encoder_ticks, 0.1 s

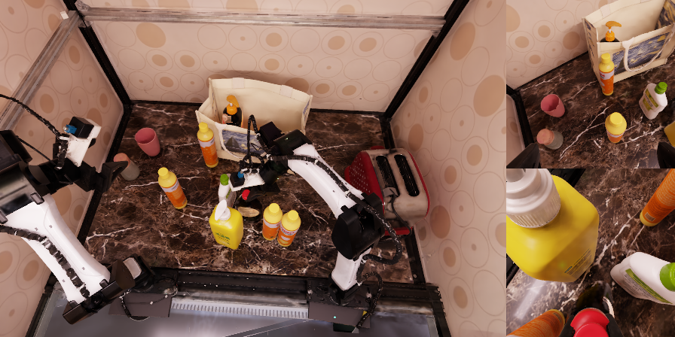R joints 41 104 97 -76 -38 -79, 234 -7 203, -29 56 -77, 89 46 -1, 23. L joints 39 68 108 -95 50 58, 216 316 424, 77 -35 -53, -50 -86 -15, 95. Camera -119 -42 977, 50 3 -87, 6 -100 0
2512,3236,3154,1188,1613,1149,23,2487,2817,3281,963,2618,2704,95

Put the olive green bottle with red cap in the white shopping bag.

2494,3193,3273,1142,1664,1312,0,2487,2817,3281,963,2618,2704,95
